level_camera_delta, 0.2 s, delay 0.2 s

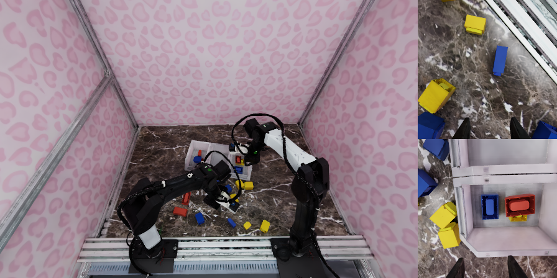R 184 754 479, -17 98 3, 19 1 98, 43. L 48 802 268, 35 90 -25, -62 2 -78, 39. Camera 889, -1 77 64, 100 1 0

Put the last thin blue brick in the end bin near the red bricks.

R500500500500500500501 L526530467492520495501
